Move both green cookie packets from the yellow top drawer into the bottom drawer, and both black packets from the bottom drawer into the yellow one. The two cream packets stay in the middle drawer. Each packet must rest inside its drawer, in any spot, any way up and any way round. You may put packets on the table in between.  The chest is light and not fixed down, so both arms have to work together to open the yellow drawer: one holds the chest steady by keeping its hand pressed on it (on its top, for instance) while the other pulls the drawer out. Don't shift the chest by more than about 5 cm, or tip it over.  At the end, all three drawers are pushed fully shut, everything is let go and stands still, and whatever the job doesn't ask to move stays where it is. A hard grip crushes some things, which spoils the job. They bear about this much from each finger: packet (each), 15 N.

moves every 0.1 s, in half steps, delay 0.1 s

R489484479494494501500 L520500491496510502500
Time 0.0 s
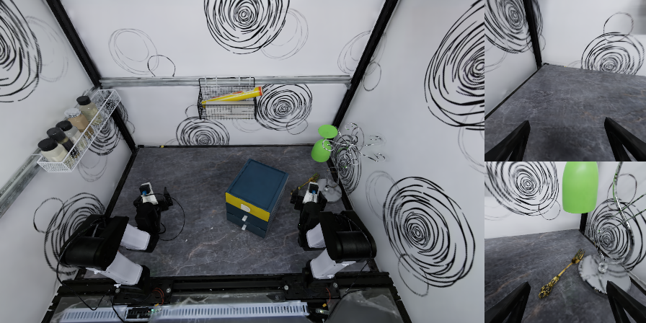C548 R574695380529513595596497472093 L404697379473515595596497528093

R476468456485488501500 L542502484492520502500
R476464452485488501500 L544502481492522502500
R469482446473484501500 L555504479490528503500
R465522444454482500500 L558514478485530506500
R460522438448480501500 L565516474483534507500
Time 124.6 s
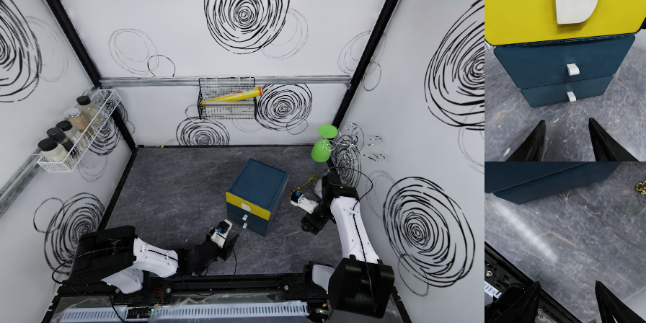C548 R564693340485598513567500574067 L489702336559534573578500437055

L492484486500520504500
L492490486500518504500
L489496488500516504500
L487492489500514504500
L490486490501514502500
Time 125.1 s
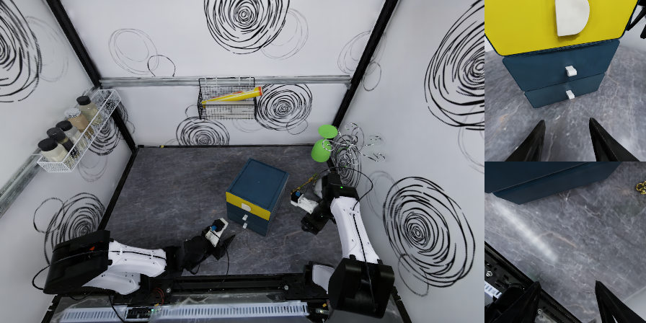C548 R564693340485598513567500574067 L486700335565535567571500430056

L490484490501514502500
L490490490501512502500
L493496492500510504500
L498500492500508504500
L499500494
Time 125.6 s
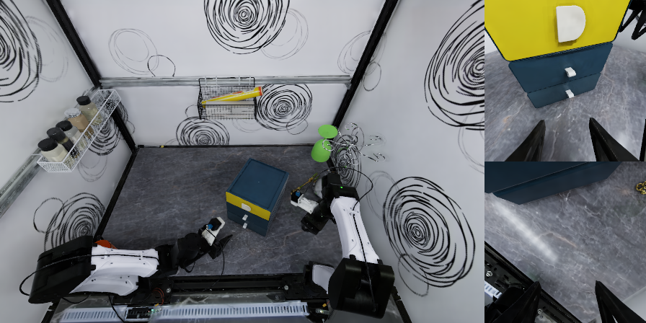C548 R564693340485598513567500574067 L484698334568536563568501427056

L502496495
L503490496
L502490499
L502490499
L502492499
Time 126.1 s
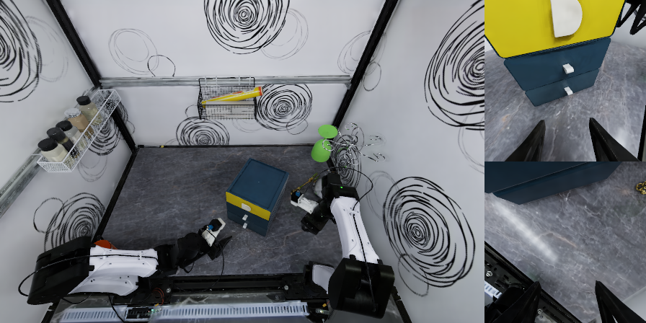C548 R564693340485598513567500574067 L484698333569537562567501425056

L503496501
L503496501
L501498502
L500498500
hold
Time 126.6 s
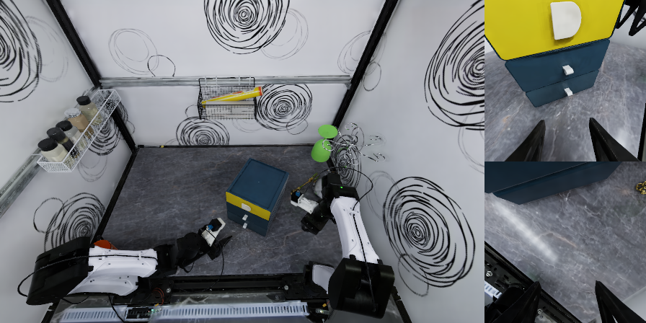C548 R564693340485598513567500574067 L484698333569537562566502425056

hold
hold
hold
hold
hold
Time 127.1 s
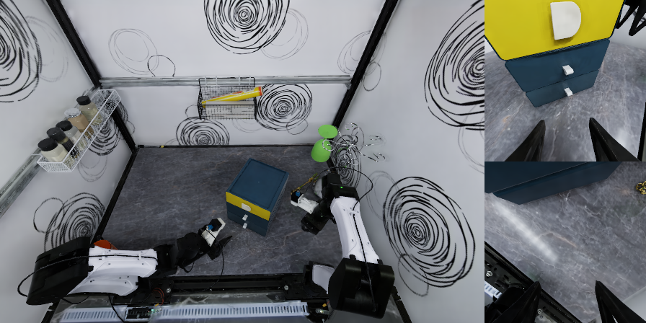C548 R564693340485598513567500574067 L484698333569537562566502425056

hold
hold
hold
hold
hold
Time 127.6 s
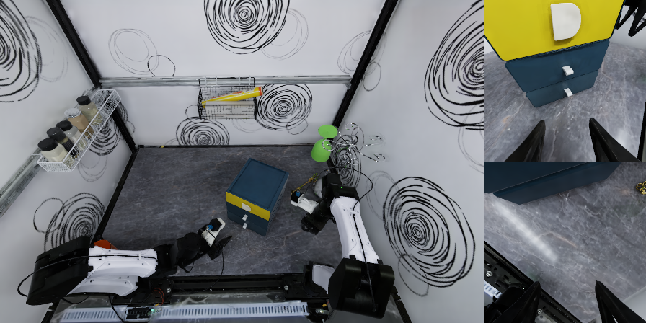C548 R564693340485598513567500574067 L484697333569536562566502425056

done
